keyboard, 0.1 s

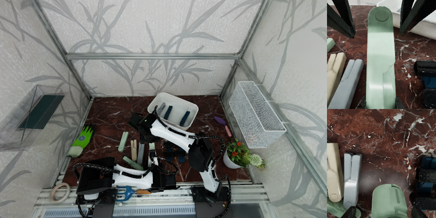R -66 743 370, 0 98 21, 99 -2 11, 58. L -54 786 289, -11 39 91, 99 1 12, 28. Camera 891, 1 78 63, 100 -1 0

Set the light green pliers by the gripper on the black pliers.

R> x1 L> x28
